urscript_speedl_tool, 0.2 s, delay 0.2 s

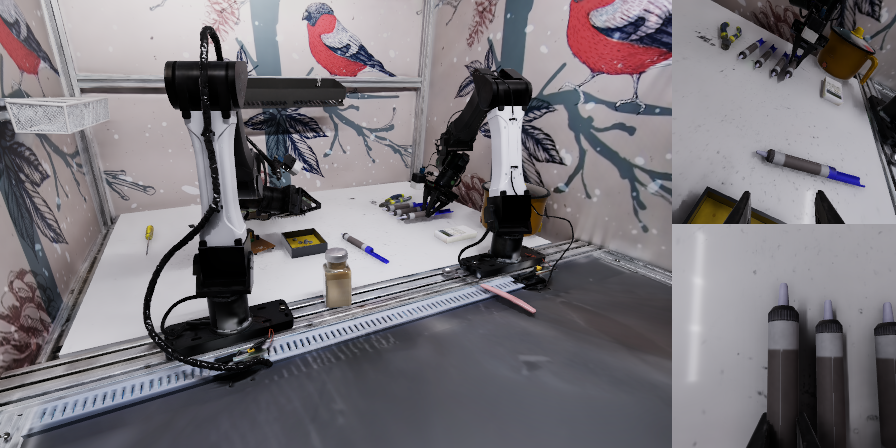R 279 360 1014, -49 85 -18, -40 -4 92, 18. L -61 281 830, 82 32 48, 58 -38 -72, 40. Camera 390, 0 37 93, 100 0 0

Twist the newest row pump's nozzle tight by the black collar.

speedl(in_tool([0.000, -0.002, 0.001, -0.02, 0.00, 0.01]), a=5) # right
rq_move(255) # right
speedl(in_tool([0.000, 0.000, 0.000, -0.01, 0.00, -0.02]), a=5) # left
rq_move(146) # left
